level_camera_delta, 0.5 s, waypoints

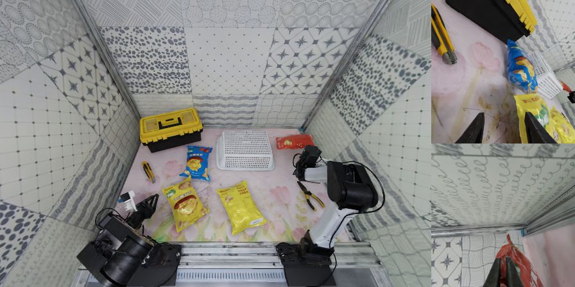R 547 672 507, 70 17 69, -9 98 -15, 6. L -292 725 256, 37 22 90, 68 -73 -10, 49. Camera 799, 0 78 63, 100 0 0

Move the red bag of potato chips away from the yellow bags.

R500515502502500500497 L500500500500500500501
